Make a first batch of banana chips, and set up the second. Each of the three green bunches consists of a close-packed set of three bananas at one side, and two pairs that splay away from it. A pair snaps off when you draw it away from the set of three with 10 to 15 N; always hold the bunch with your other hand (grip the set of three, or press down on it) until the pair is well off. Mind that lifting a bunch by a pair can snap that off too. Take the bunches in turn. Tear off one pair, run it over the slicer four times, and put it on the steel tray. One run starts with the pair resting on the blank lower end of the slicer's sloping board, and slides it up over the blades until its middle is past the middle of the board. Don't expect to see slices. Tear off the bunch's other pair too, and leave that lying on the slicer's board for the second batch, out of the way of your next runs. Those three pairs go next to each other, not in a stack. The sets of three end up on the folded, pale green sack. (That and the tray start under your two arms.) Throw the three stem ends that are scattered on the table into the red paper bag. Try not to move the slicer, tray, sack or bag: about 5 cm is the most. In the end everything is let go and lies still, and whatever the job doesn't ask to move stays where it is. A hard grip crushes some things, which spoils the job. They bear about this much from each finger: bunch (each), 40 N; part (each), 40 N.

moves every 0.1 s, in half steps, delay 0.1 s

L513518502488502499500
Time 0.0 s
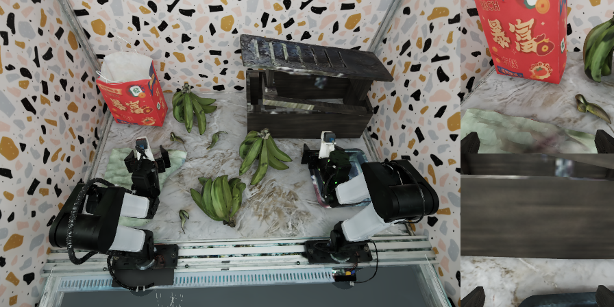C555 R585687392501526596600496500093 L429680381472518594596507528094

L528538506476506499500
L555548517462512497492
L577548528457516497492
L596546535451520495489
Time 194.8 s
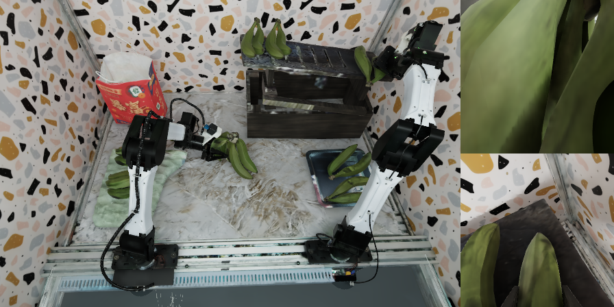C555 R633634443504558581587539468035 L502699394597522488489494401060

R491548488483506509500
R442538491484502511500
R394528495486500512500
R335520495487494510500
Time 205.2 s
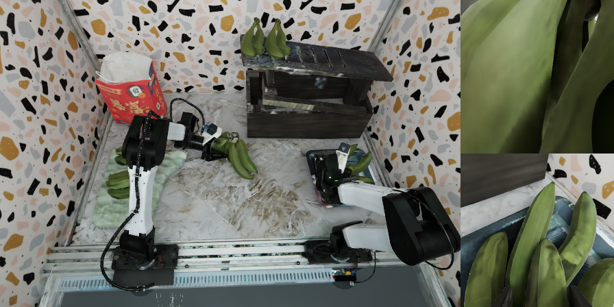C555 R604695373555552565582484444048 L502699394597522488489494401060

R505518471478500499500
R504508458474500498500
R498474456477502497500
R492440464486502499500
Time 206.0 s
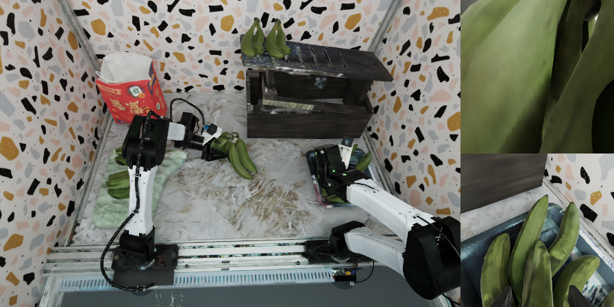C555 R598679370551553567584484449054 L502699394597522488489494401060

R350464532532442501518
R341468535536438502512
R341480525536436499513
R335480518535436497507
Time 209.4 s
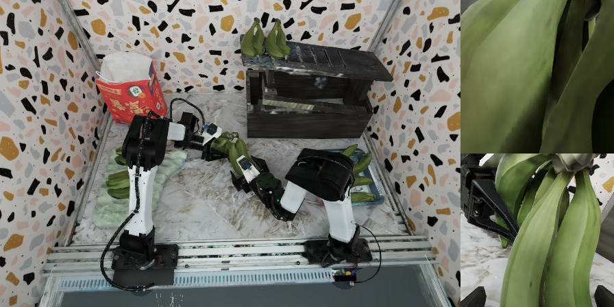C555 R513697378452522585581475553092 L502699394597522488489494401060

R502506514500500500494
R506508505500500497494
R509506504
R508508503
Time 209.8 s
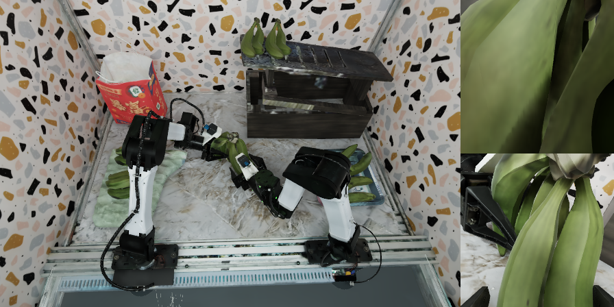C555 R512697379452521585581476553084 L502699393597522488489494401060

R508508503
R506508502
R506506502
R506506499500502497494
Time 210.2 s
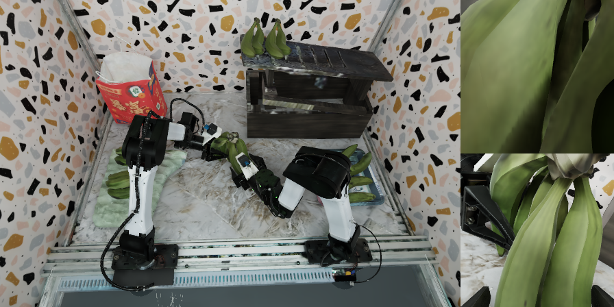C555 R512697380451521585581475553084 L502699393597522488489494401060

R506506499498502499494
R506506499498502499494
R502506497
R502506497
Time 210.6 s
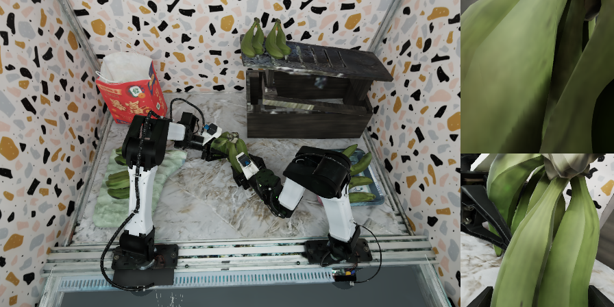C555 R513697380452521585581475552077 L502699393597522488489494401060

R502506497
R502506497
R502506497
R502506497498500499494
R502506497498500499494
R502506497498500499489
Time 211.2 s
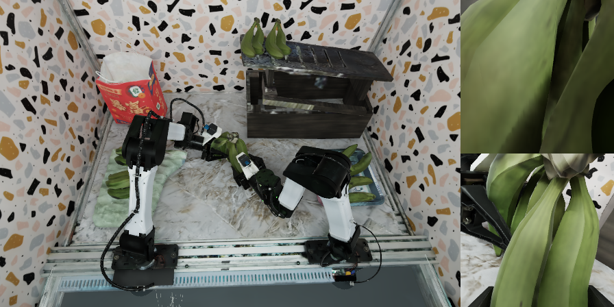C555 R513697380452521585581475552075 L502699393597522488489494401060

R501506498498500499489
R501506498498500499494
R501506498498500499494
R501506498498500499494
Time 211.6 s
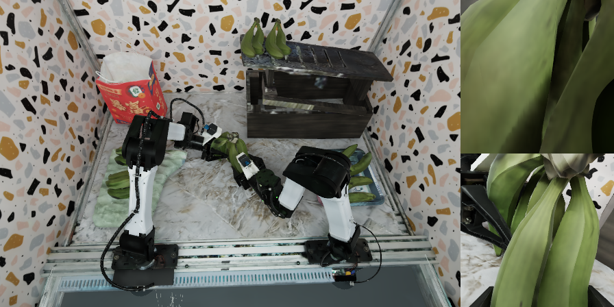C555 R513697380452521585581475552074 L502699393597522488489494401060

R501506498498500499504
R503506500
R503506500
R501506498
R501506498
R501506498
R503506500
R501506498
R501506498
R501506498
R502506501
R500506500
R520504497500506497500
R539504492499512494500
R558504486499518492500
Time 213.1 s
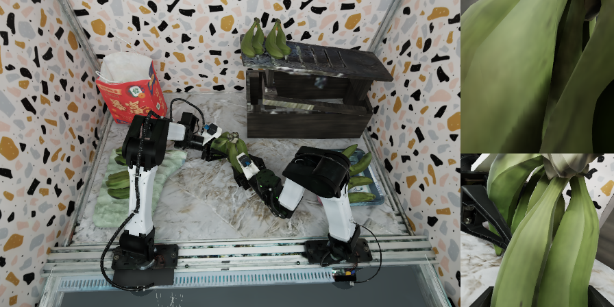C555 R513697380452520585581475552074 L502699393597522488489494401060

R573500483500522490500
R564466478502518494500
R563448470503514492500
R547424465505508496500
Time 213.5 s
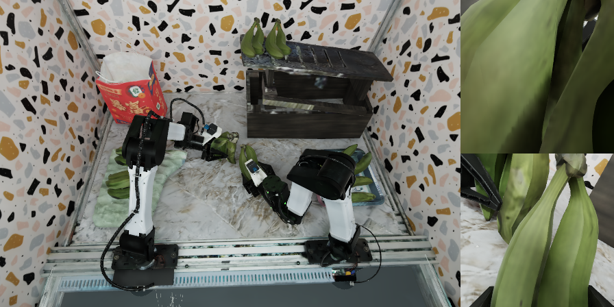C555 R526702373460533586581470550074 L502699393597522488489493401060

R522398471511504506500
R495376486519500522500
R484366498524500531500
R484392508523502530500
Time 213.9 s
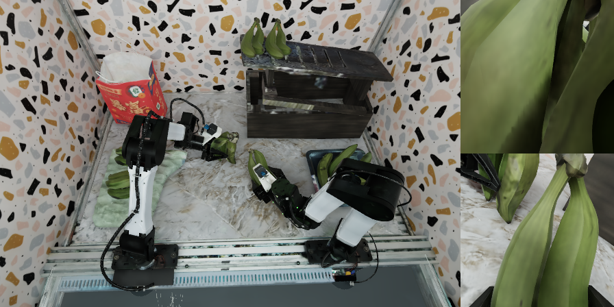C555 R531695366460536584579467551074 L502699393597522488489493401060

R483412512521504526500
R482422517521504526500
R479418517522504527500
R478412519523504530500
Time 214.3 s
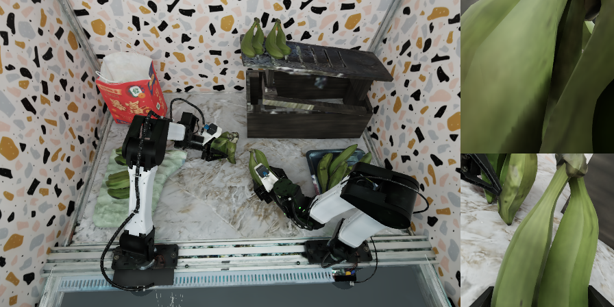C555 R532695365460537584579467552074 L502699393597522488489493401060

R475412519523504530500
R475412519523504530500
R477420517519502527500
R478434516517502523500
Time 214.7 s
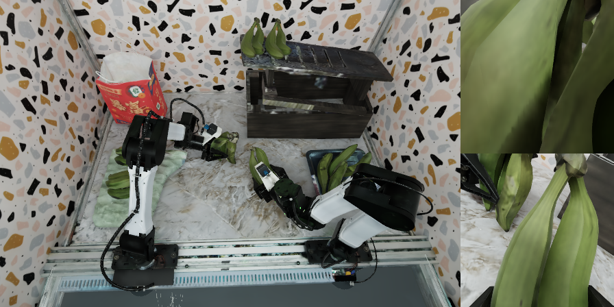C555 R531690366460531586581468549074 L502699393597522488489493401060

R484452511512500517500
R490470507509500512500
R495484504505500506500
R497492500
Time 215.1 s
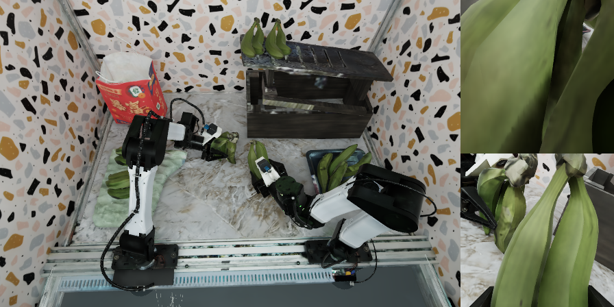C555 R529685368459524588584472547074 L502699393597522488489493401060

hold
hold
R498506499
R500506500
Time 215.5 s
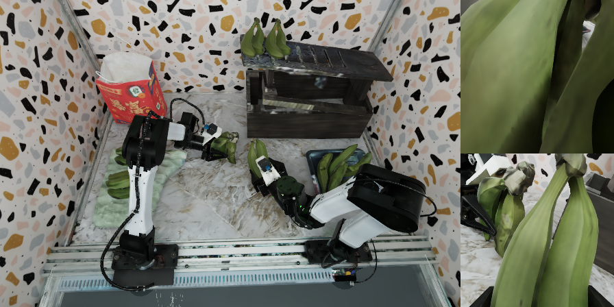C555 R529684368459522588584473547074 L502699393597522488489493401060

R500506500
R500506500
R500506500
R500506500
R500506500
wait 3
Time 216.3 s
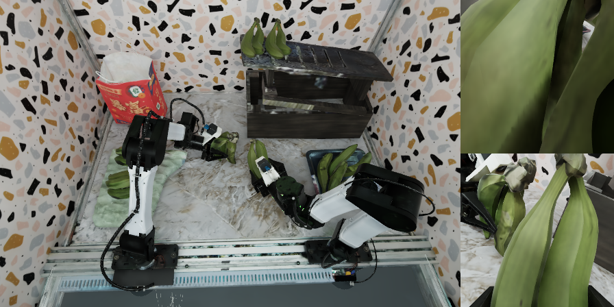C555 R529684368459523588584472547074 L502699393597522488489493401060

hold
R506502502492496494500 L498480496496500499500
R512506507487492488500 L499460492492500501500
R524486515481488488500 L492422484491500506500
R537470528480488490500 L485388476493498510500
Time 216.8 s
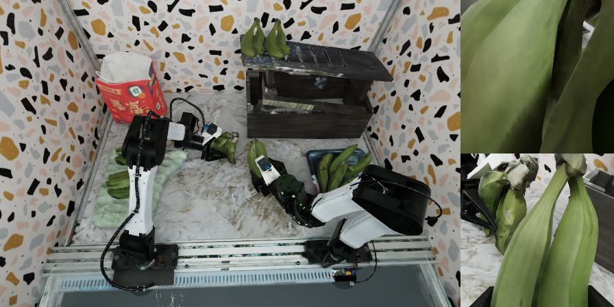C555 R530683369458527587583472549074 L502699392596523486489487401060

R545444539479488494500 L452376464512496524500
R546430545478488496500 L421372452532496534500
R550422550477488497500 L391396435536492545500
R548418552477488500500 L376430421534490551500
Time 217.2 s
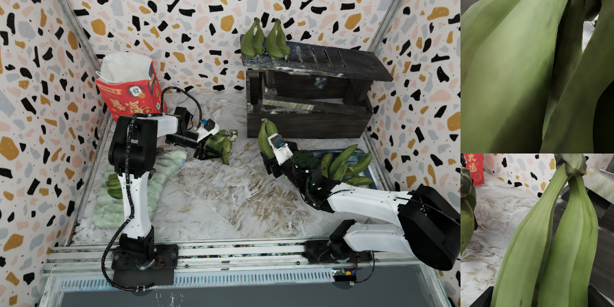C555 R540665381459527587585477547074 L492685384591540490495487401060

R550422553476488502500 L374456412529490555500
R547422553476490502500 L378464410525492557500
R546420555476490505500 L377464411523494555500
R544424561475492506500 L377462411522496554500
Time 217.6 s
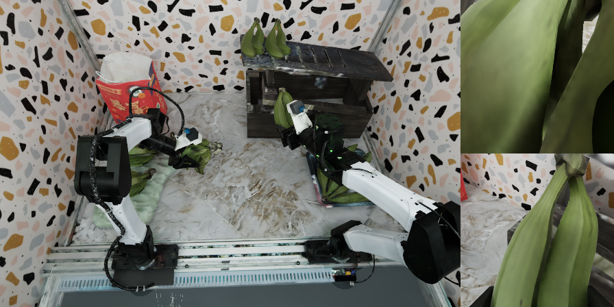C555 R551647395460530587587482546074 L472681368576565500504495400060

R546430565474494508500 L375468410514496554500
R546432568474496508500 L373474409509498554500
R546432572473498509500 L371480409500498553500
R546434575472502511500 L368484410493500552500
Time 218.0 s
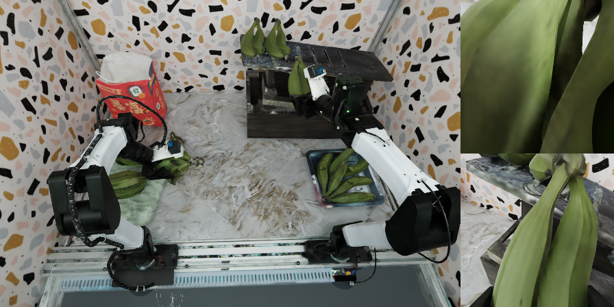C555 R561631410462534586589488544074 L452677355556583506510500401060

R539442577471504515500 L363490413483498552500
R535454577470508517500 L359492418477500553500
R524474578467510520500 L352492430470498553500
R516486578467514523500 L348492440464498553500
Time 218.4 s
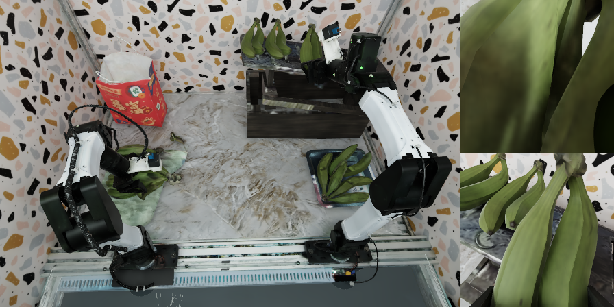C555 R568617428466538586592496539074 L431678343535594497517490402060

R505508579469516524500 L355504443455498546500
R498520579472520524500 L364514442453496539500
R489532564475518519500 L393536446455498526500
R481536551481514515500 L418552453461500515500
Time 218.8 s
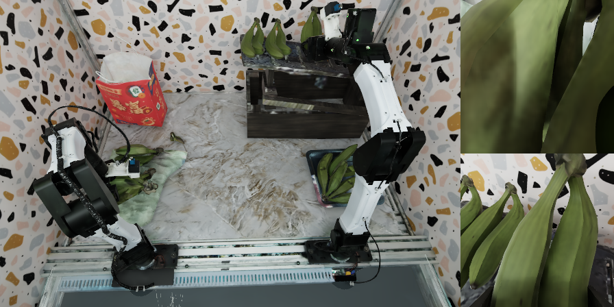C555 R569616445469542586595508530074 L411682335521595476526471408060

R481528521484506511500 L455554461466504505500
R484514501490502507500 L479554464471504498500
R493500490494502505500 L492530471481506498500
R498494489 L490508480489506502500
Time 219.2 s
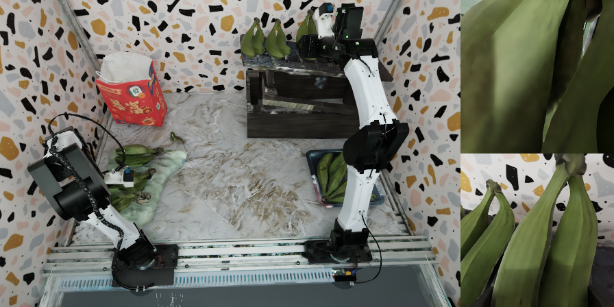C555 R567621449470545584595512527074 L407692332523590463525458413060

R497492490 L488494486495504504500
R496492489 L491490486495504504500
R494492491 L491488486495504504500
R496492492 L492488484495504504500
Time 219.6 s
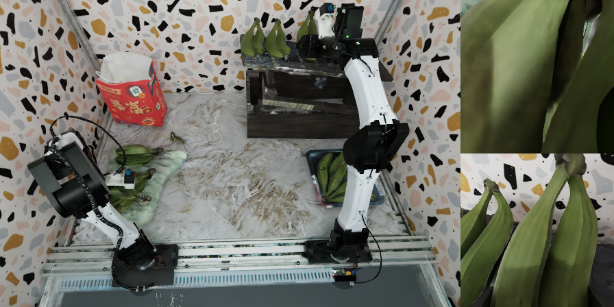C555 R567621448471546584596513526074 L407693331523590462525457413060

R495492494 L494488485495504504500
R496492495 L497488488
R498492496 L502490491
R500492497 L502490494
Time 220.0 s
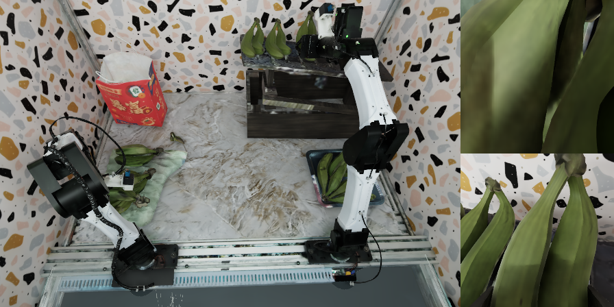C555 R567621448471547583596514526074 L406693330521589460525456414060

R500492497 L502492497
R500492497 L503494500
R500492497 L502496501
R500494497
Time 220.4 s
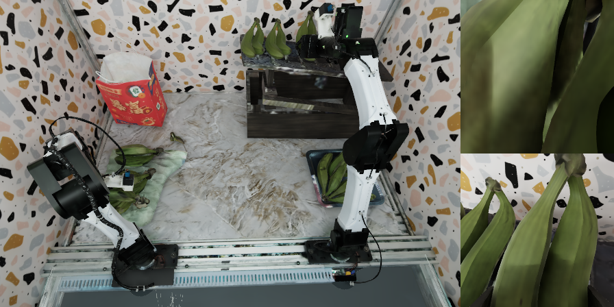C555 R567621448471547583596514526074 L406692329521589460524455414060

R500494497
R500494497
R500494497
R500494497
R500494497
R501496498
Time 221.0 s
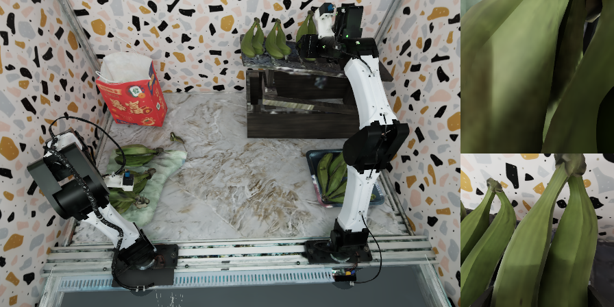C555 R567620447470546584595514526074 L406692329521589460524455414060

hold
R500504503
R500506503
R500506503
R500504503 L496514499501502506500
R500504503 L492530497499506512500
R501514508501504498500 L495542494499508512500
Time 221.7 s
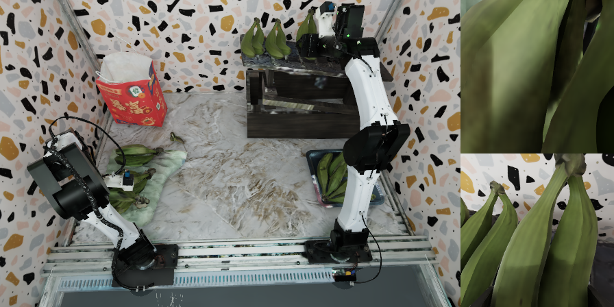C555 R567619447470546584595514526074 L406692329520589460524456414060

R501522516501508498500 L500546490497508510500
R499536517500512497500 L498544496498504509500
R498538516500512497500 L494542501500502507500
R494542511498512499500 L488538506501502508500
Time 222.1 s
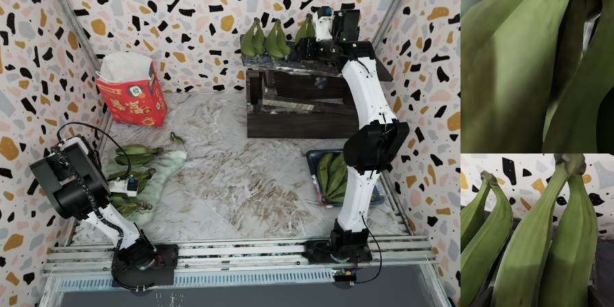C555 R566626449472548583596513524074 L407697328517589458523455413060

R494538508497510498500 L487536508503500510500
R496520505500508497514 L487536508501500508520
R496522505497506498510 L487534508501500508520
R498524503496504499505 L486536512504500508514
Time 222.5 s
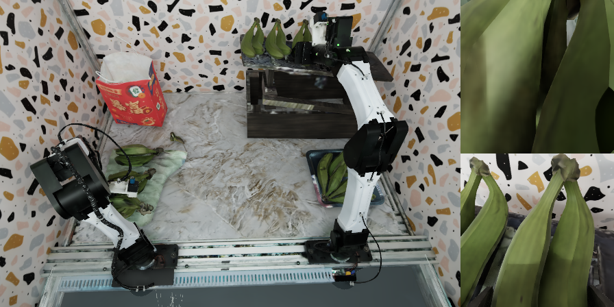C555 R564626450474545586597512523085 L407696326516588456522453415078

R503538500490506497500 L483546522508500509500
R506550499484506498500 L482546524508500509500
R506554499482506497500 L483546525508500509500
R504552498482504497500 L483546525508498509500
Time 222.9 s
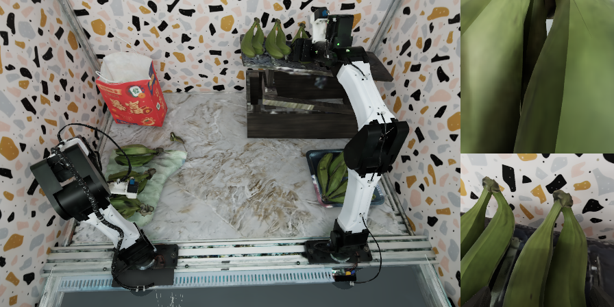C555 R565624450475542587597512522083 L407696325516588455522453415079

R509540482480502497500 L485522526505498506500
R514524468477500497500 L488500529502498504500
R519488455480500497500 L482476544504498505500
R521448446487500498500 L476458557507498508500
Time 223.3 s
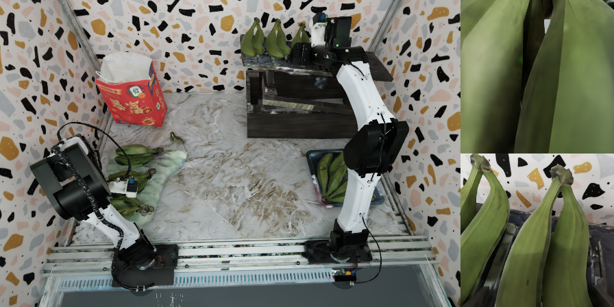C555 R565628446476552582597513520083 L406693328515589456522454414080

R520406445500500500500 L478438569522500514500
R521394446507500500500 L483426575533502520500
R529420422 L506426598541514521494
R535444398 L525424622545526519494
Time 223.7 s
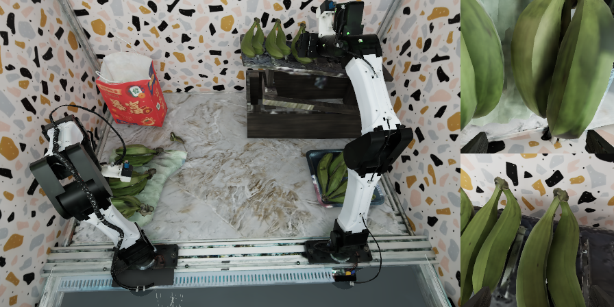C555 R566615440476549584597513520083 L403682338506594466523466409079

R535468394 L548462645539530512490
R528472411 L560498656534528505493
R516484452 L565532655524524498494
R509502484 L566550661520522497500
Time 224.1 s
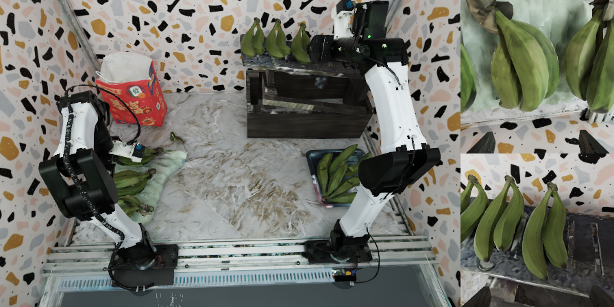C555 R571607422477548585597513519083 L413673359495599485503485401067

R506510505 L567556664521520496500
R507512508 L568558665521520496500
R507506508 L568560662519520495495
R505506506 L571562662518520493495
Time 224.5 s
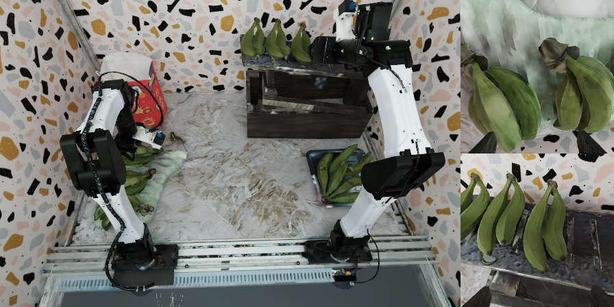C555 R571608422477549584597513519083 L425678380495599489487488401063

R504506508 L573566656516520492500
R501506506 L575570650513522492500
R500506507 L570568636510520493500
R500506507 L565568622508518493500
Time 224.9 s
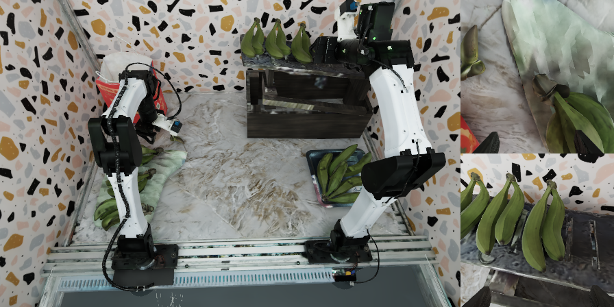C555 R572608422476549584597513520083 L436685402497600495476494403061

R501504506 L549558595508514493500
R500502503 L536550575506510495500
L521540546504506495500
R500494500 L513534532504504495500
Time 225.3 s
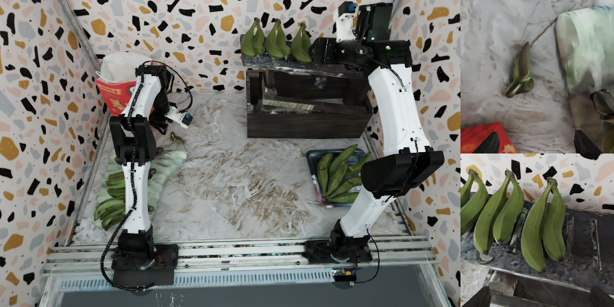C555 R572609423476549583597513521083 L441688412498600498470497405061

R500494500 L510536520
R500494500 L509536522
R500494500 L509536524
R500496500 L508536526
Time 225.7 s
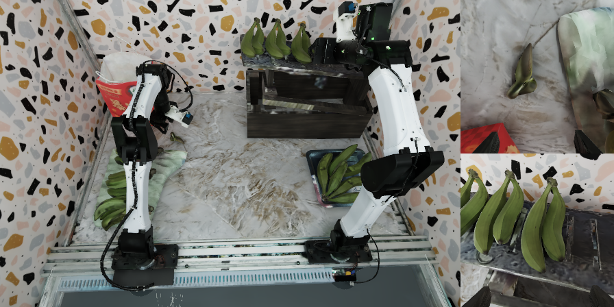C555 R572609423476549583597513521083 L442688412499600496469496405061

R500494500 L508536526
R500494500 L505530524
R500496500 L505518516
L503506510
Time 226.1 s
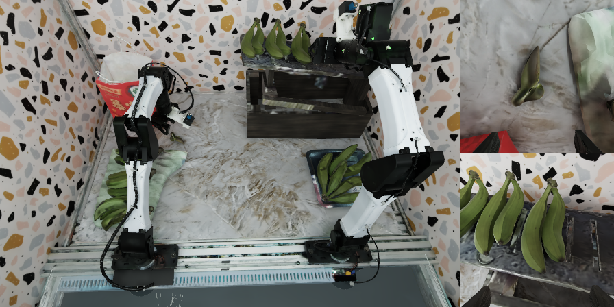C555 R572608423476549584597513521083 L442693415500600498469498405061

L502500504
hold
hold
L500496497
